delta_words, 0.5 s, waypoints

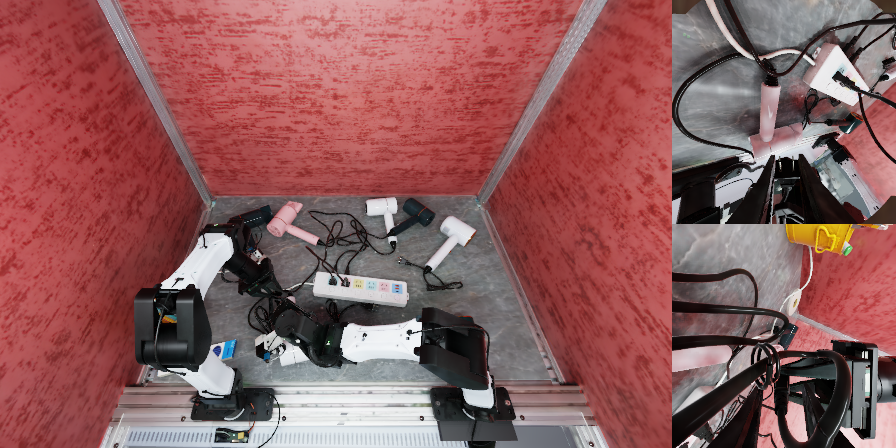R -158 734 309, -60 40 70, -50 -86 6, 40. L -171 739 346, 52 84 -14, 82 -44 37, 26. Camera 877, 0 78 62, 100 0 0

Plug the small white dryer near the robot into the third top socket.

R right 0 tipaway 0 close 40 L right 0 tipaway 0 close 26
